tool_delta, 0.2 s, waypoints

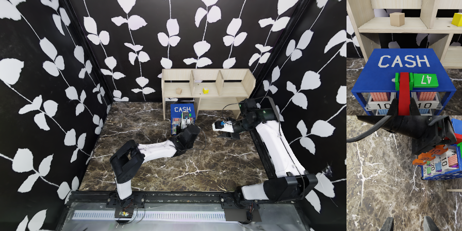R 239 614 395, -59 78 19, -3 -26 97, 38. L 69 664 513, -3 20 98, 100 0 3, 12. Camera 883, 1 77 64, 100 -1 0

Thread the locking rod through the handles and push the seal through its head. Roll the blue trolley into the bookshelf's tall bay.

R499499503502500501501 L509505538495499502488
